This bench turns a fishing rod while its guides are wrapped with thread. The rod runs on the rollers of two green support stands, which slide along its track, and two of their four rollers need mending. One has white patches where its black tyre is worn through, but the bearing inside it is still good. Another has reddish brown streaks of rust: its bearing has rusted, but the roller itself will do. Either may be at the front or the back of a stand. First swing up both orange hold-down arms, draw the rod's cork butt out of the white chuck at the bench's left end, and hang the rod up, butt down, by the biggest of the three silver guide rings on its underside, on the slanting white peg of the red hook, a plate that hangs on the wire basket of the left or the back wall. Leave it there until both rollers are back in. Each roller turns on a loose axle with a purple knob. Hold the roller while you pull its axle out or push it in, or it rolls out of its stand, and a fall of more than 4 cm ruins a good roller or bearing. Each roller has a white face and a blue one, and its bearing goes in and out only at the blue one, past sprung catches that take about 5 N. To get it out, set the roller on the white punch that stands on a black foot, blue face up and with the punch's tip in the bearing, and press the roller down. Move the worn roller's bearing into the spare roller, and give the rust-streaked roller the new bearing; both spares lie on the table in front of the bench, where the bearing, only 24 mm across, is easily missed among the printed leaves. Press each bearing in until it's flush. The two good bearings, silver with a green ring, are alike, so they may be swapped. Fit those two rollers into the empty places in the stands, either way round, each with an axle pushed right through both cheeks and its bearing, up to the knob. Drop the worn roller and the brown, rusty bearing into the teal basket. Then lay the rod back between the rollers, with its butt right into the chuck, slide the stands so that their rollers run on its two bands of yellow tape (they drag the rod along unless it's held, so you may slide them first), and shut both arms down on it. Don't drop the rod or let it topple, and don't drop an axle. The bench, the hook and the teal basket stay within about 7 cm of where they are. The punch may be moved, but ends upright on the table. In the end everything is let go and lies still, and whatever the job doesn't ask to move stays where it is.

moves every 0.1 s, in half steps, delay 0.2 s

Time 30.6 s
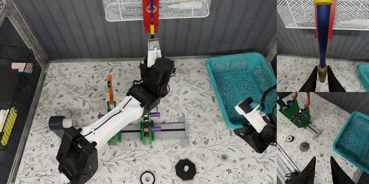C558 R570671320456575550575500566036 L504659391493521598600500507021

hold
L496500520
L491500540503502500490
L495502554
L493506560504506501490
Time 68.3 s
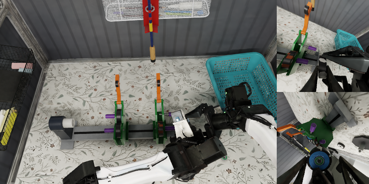C558 R534691331419557512535564432080 L532686330509552585593465512018

R493492505
R493494505
R495494503503500500495
R493494502503500500495
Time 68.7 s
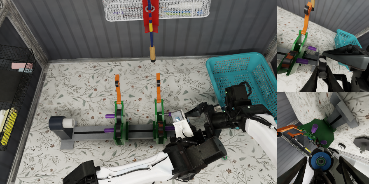C558 R534691332419557513535565433079 L532686330509552585593465512018

R493494502503500500494
R496494502503498500494
R497494500503500500494
R499494502503500500494
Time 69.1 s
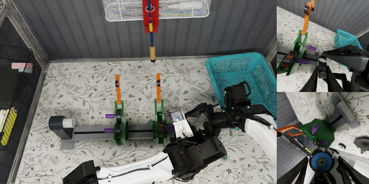C558 R534691332419557513535565433071 L532686330509552585593465512018

R499494502503500500494
R500494500502500501494
R500496500502500501494
R500496500502500501494
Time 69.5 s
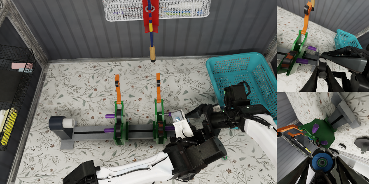C558 R534691333419557513535566433063 L532686330509552585593465512018

R500496500502500501494
R500496500502500501494
R500498500500500500494
R500500500500500500495
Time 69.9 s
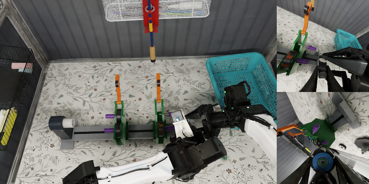C558 R534690333419557514535566433058 L532686330509552585593465512018

R500500500500500500495
R500500500500500500507
hold
hold
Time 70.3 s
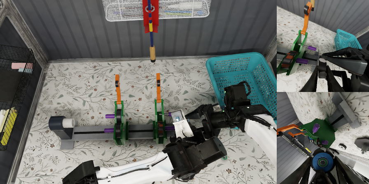C558 R534690333419557514535566433058 L532686330509552585593465512018

hold
L499500502500500500516
L499500502500500500516
L500500500500500500511
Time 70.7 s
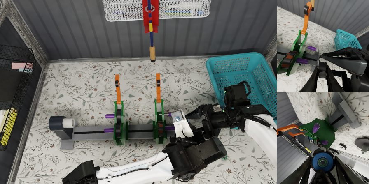C558 R534690333419557514535566433058 L532685330509552585593465512023

L500504500
L502506501
L502506501
L498484472
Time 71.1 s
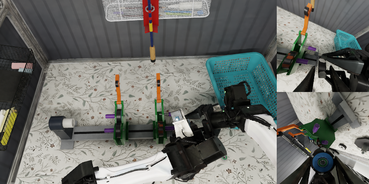C558 R534690333419557514535566433058 L532685330510552585593464511033

L493460444500500500500
L442454476492500509500
L392452520487500518500
R507510464501496493500 L348462561482500527500
R514522430502492483500 L334484575477504536500
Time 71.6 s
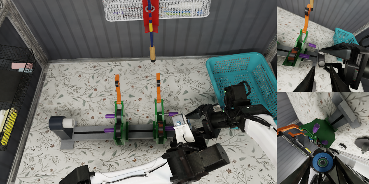C558 R534691332419557514535566433058 L524676327510555583593466512033

R508546393521466460500 L342506553473516537500
R499562377540442442500 L355516533470524537500
R495576384559418429500 L355516514468530533500
R504584398567408423500 L356510507469530529500
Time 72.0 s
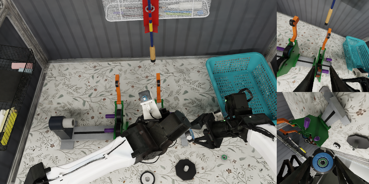C558 R533694319426566510551566445058 L499672338502562578596478515033

R516576429573404426500 L355514490472534526500
R524566452573404428500 L358518477473538524500
R525552474569410436500 L367526461476540521500
R525542487565414440500 L376526453479542518500
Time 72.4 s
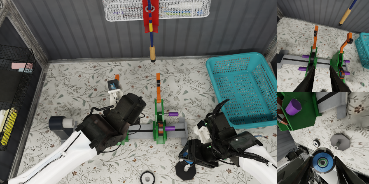C558 R531705302451587505587548508058 L469669340501571570599490508033

R521532500561420445500 L413526453481540515500
R515524508562422448500 L445524460487538512500
R510524516551438460500 L484524476488530508500
R507526522542454467500 L505528486489522506500
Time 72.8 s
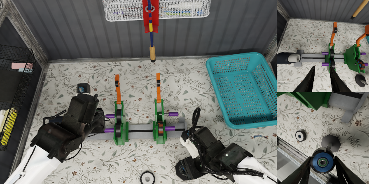C558 R532710298468594513584521551058 L452668335505574567600496498033

R507518525528474480500 L511526494490514502500
R506510524519486487500 L510524498492510501500
R503504518512494492500 L507522498492508501500
R502506513505498494500 L506522500493504502500
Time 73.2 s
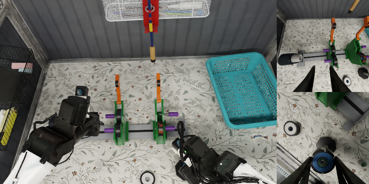C558 R532712299475594521573504568058 L452669333509575565599497490033

R503506508504498495500 L506520500494502500500
R503506505 L504516501
R503506505 L504510501
R502506504
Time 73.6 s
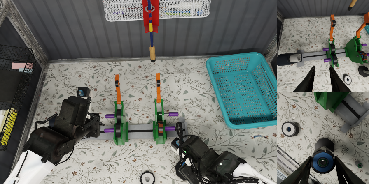C558 R533712300476594524572501569058 L452672332510577563599497488033

R502504501
hold
hold
hold
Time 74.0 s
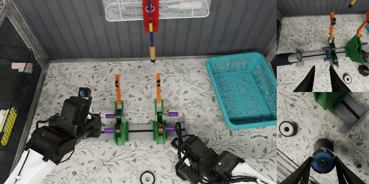C558 R533713301477594524572500569058 L452672332510578562599497488033

hold
L500496503
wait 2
R502506507498502499500
R502512513
R502522510
R503526505498502499500
R502526501
R500522503
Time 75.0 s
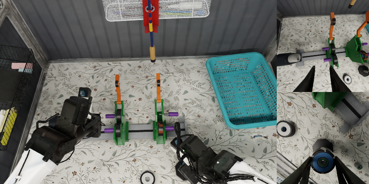C558 R533716301478595523572500569058 L452672332510577563599497488033

R502526501
R504530498
R505532497
R505532497
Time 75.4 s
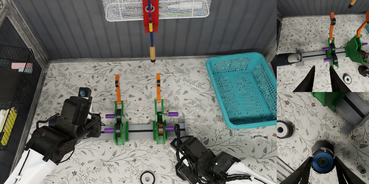C558 R532719302477594524572500569058 L452672332510577563599497488033

R505538497
R504534498
R503528503
R500522506500500500500
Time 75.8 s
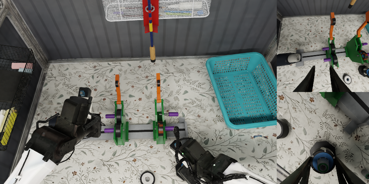C558 R533723302477594524572500569058 L452672332510577563599497488033

R499514504
R499508504
R499504504
R500504503
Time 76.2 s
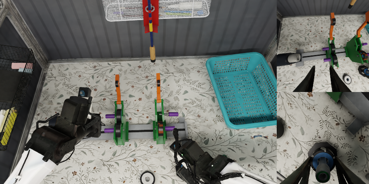C558 R532726302477594524572500569058 L452672333510577563599497488033

R504504501
R503504500
R503504500
hold
hold
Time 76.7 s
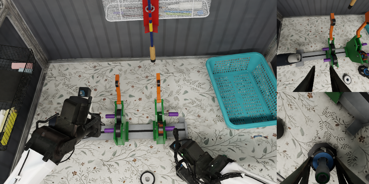C558 R532726302477594524572500569058 L452672333510577563599497488033

hold
R502502501500500500514
R502502501500500500513
R501500498500500500508
R500500497
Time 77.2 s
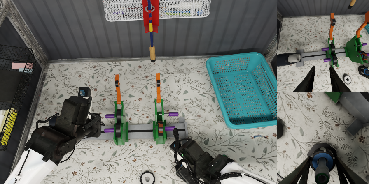C558 R533726302477594524573500569070 L452672333510577563599497488033

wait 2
R496456502
R493414505503500503500
R473384506503494503500
R455376503500488503500
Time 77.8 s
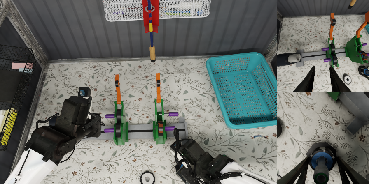C558 R533723302478595524572500569070 L452672333510577563599497488033

R422412485492476493500
R400446471488468487500
R384498457480464477507
R380530451478466473507
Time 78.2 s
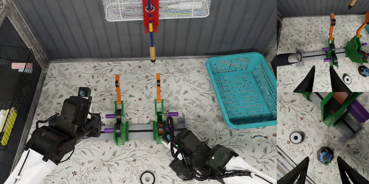C558 R519705304472593524564500577070 L452672333510577563599497488033

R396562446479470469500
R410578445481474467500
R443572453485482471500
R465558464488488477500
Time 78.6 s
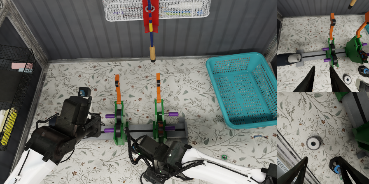C558 R498717295485599507545501589076 L452672333510577563599497488033

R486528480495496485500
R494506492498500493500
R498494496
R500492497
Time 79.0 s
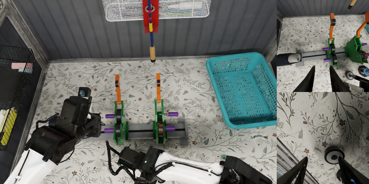C558 R495723292491600503541501591076 L452672333510577563599497488033

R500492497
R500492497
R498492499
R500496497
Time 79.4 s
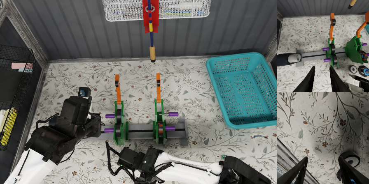C558 R495723292492600503541501591076 L452672333510577563599497488033

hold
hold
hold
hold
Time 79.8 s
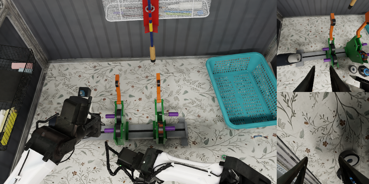C558 R495722292492600503542500591076 L452672333510577563599497488033

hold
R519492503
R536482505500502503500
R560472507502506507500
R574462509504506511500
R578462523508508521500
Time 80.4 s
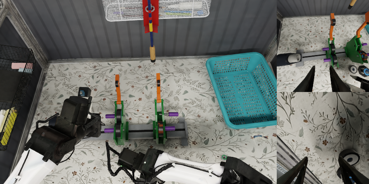C558 R499721291493600503543500590076 L452672333510577563599497488033

R575472533510508528500
R554496550513508530496
R525512562518506534500
R493526563518502531500
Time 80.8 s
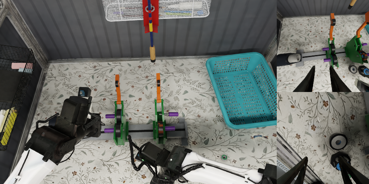C558 R515717297485598509551500586074 L452672333510577563599497488033

R479530561516500527500
R465516555515496526500
R464510551514496523500
R475506531510496516500
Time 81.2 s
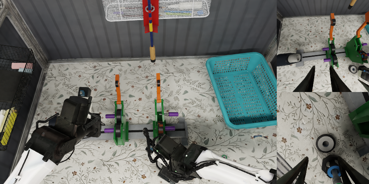C558 R514721305476596517553499585073 L452672333510577563599497488033

R483502517505496512500
R491504508502496510500
R496506505502496507500
R497506503500498506500
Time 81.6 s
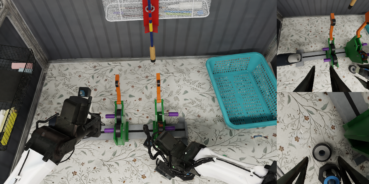C558 R512721308472594519553498585073 L452672333510577563599497488033

R499508502
R499504502
hold
hold
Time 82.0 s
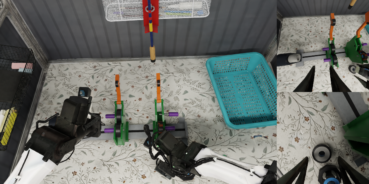C558 R512722308470593519552499585073 L452672333510577563599497488033

hold
hold
hold
hold
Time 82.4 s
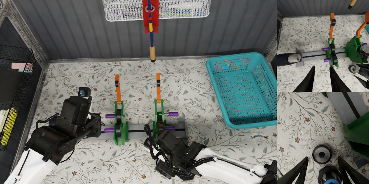C558 R511722308469593519552500585073 L452672333510577563599497488033

R504516495
R507530492497500497500
R505538491
R498534493
R493526499
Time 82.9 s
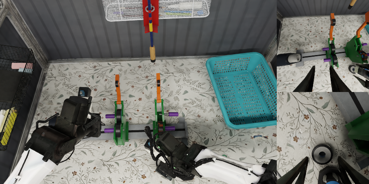C558 R513726307471594518552500586073 L452672333510577563599497488033

R490520502
R486506507505498504500
R485494508505498504500
R488492505
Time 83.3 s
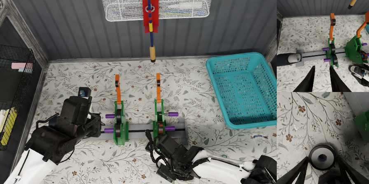C558 R513730307471594518552500586073 L452672333510577563599497488033

R492494503
R492494503
R490494502
R490494502503500503495
R490494502503500503495
R492494503502500501491
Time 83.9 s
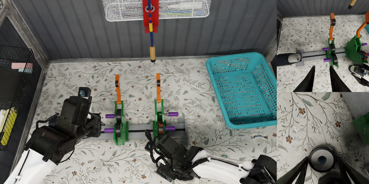C558 R512730307470594518552500586071 L452672333510577563599497488033

R495494503502500501491
R496496502502500501491
R496496502502500501491
R496496502502500501491
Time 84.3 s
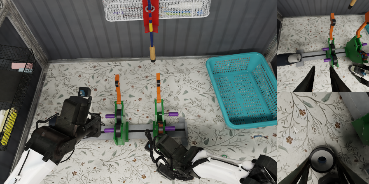C558 R512730307470593519552500586059 L452672333510577563599497488033

R496496502502500501491
R497496503502500501495
R497496503502500501495
R495462503502500501495
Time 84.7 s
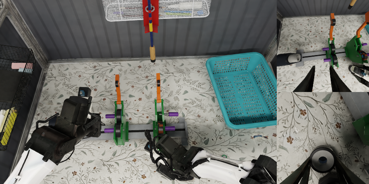C558 R512730307470593519551500586057 L452672333510577563599497488033

R492430501503500503506
R494400495
R503388484
R533400478497510497500
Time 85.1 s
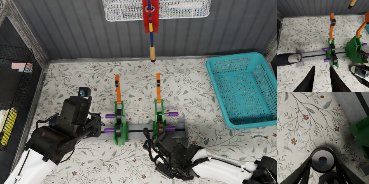C558 R509722308467592520551499586057 L452672333510577563599497488033

R561418473492516493500
R598460466491526489500
R622490463489534488500
R633510470489540488500
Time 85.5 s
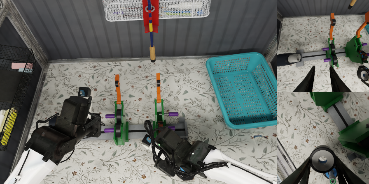C558 R511706306464591522553500585057 L452672333510577563599497488033

R633520470489542488500
R598530476491532489500
R568538483494524492500
R539546489495514493500
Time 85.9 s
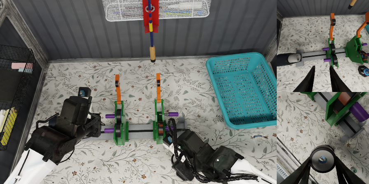C558 R529705303471592527568501573057 L452672333510577563599497488033

R522548496497508495500
R511530502501506498500
R508518507
R509512505
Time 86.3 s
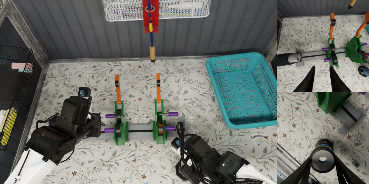C558 R532710301474593525571501571057 L452672333510577563599497488033

R511510502
R513512501498504496500
R514512499498504496500
R513510501
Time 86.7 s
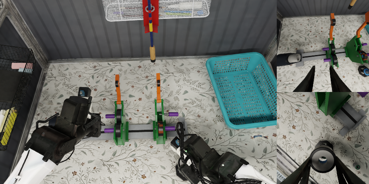C558 R532710301473593526571501570058 L452672333510577563599497488033

R510508498
R506504500
hold
hold
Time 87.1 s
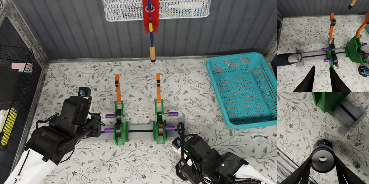C558 R533712301475593526572500569058 L452672333510577563599497488033

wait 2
R501512498
R503522497497500497500
R503524497
R500518500
R497510503
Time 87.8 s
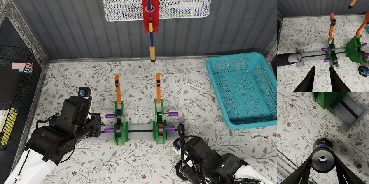C558 R534715300476594525572500569058 L452672333510577563599497488033

R497506503503500503500
R500504500
R503504497
R501500498
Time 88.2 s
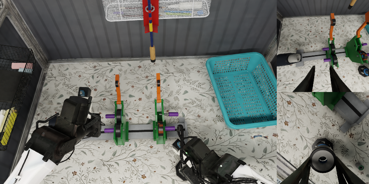C558 R534716301476594525572500569058 L452672333510577563599497488033

R499500502
hold
hold
hold
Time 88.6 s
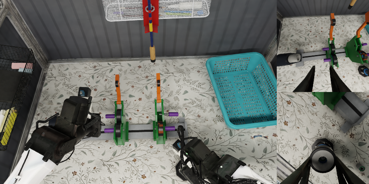C558 R534717301475593526572500569058 L452672333510577563599497488033

hold
R501508498
R504518495
R503516497
R499510502
R504512495
R507516492495500496500
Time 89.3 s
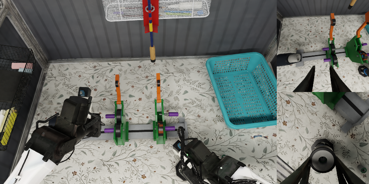C558 R534718301475593526572500569058 L452672333510577563599497488033

R511520488494500495500
R513520485492500493500
R513520485492500493500
R513520485492500493500
